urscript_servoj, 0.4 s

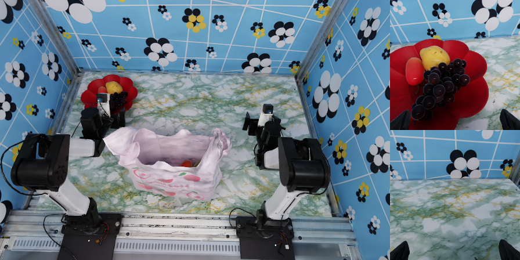R joints -1 99 25 60 0 0, 421 -317 104, 97 -3 -24, -3 -100 0, 92. L joints 0 96 32 44 2 3, 436 296 103, 93 -4 -36, -6 -100 -3, 92. Camera -137 -49 900, 52 0 -86, 2 -100 1
servoj([-0.0222, 1.7315, 0.4338, 1.0546, -0.0019, 0.0012]) # right
rq_move(0) # right
servoj([-0.0046, 1.6733, 0.5587, 0.7665, 0.0408, 0.0491]) # left
rq_move(0) # left

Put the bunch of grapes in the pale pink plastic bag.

servoj([0.0685, 1.6602, 0.9410, 0.0483, 0.1901, 0.2924]) # left
